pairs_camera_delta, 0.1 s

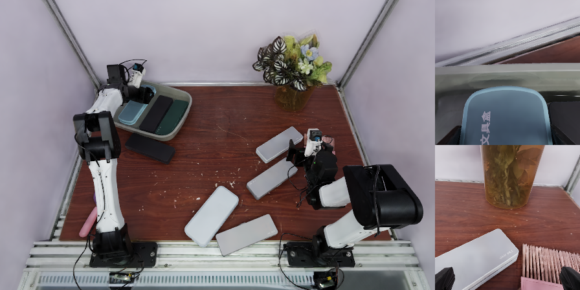R 320 -8 883, 5 -68 73, 100 -1 -8, 94. L -321 -231 1069, 25 -21 94, 94 29 -19, 74. Camera 846, 0 -53 -85

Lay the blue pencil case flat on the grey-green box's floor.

R: position x=+0 y=+0 z=+0 | L: position x=+0 y=+9 z=+13 rotation rx=-0.1 ry=-0.1 rz=+0.0 grip=-18
